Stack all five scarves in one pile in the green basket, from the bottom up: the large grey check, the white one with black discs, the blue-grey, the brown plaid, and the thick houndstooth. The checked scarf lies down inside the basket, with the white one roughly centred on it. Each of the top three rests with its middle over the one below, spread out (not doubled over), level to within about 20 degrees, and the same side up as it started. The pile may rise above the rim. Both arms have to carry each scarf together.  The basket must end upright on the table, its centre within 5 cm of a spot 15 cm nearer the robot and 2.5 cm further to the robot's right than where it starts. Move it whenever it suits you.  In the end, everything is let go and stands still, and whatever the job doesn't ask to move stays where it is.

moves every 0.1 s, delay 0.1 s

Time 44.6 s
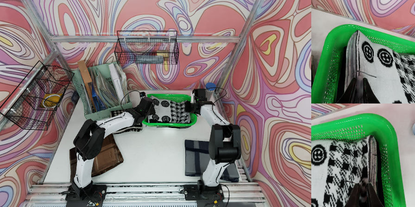C551 R553693401482580557596527493009 L491691403523560576594466499009

R502519499499497501492 L501522502498505501492
R502516499499497501492 L502519502498505501492
R501514499499497501492 L503517502498505501492
R500513498499497501492 L502516502497505501492
R499513498499497501492 L502517501497505501492
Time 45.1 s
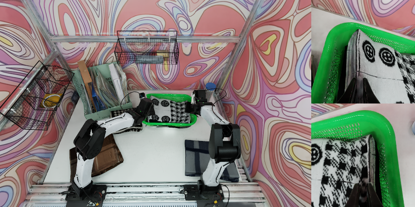C551 R554694402482580558596527492009 L490692403523560577594466499009

R499513498499497501492 L503517501497505501492
R499512497498497501492 L503515500497505501492
R498508497498497501492 L503510499498504500492
R497504497499497501492 L502504499499503500492
R497501498 L503501499
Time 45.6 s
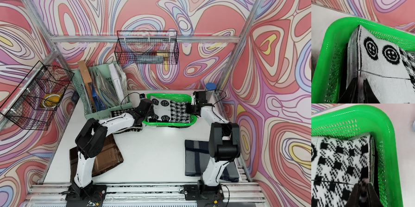C551 R555697402481580557596527493009 L490696404524562575594467497009

R498501497 L503501498
R498501497 L502501498
R499501498 L502501498
R499501498 L502501498
R499501498 L502501499
